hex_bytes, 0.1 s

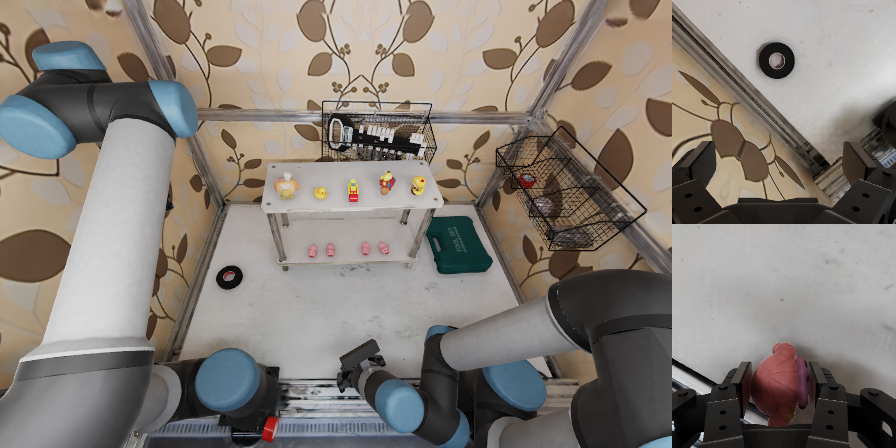R 51 830 197, -25 86 44, 88 1 48, 38. L -401 441 454, 0 100 -1, 73 -1 -68, 85. Camera 880, 1 76 65, 100 -1 0

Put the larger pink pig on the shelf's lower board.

83F8167C3800800800FFF800800800800800800003
